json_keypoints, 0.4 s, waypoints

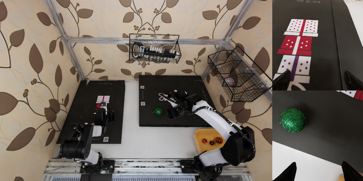R 288 -182 147, 26 8 -96, 37 -93 2, 79. L 355 295 45, 82 2 -58, 4 -100 2, 93. Camera -123 79 885, 64 -1 -77, -1 -100 1
{"right": {"points": [256.8, -191.5, 262.6, 270.4, -135.8, 146.2, 306.5, -227.6, 148.3]}, "left": {"points": [256.7, 292.3, 114.1, 357.3, 238.7, 46.2, 352.3, 351.6, 43.9]}}

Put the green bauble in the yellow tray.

{"right": {"points": [300.1, -141.2, 259.7, 298.9, -81.1, 144.7, 357.6, -160.7, 145.0]}, "left": {"points": [256.8, 292.3, 114.2, 357.4, 238.8, 46.3, 352.4, 351.7, 44.0]}}
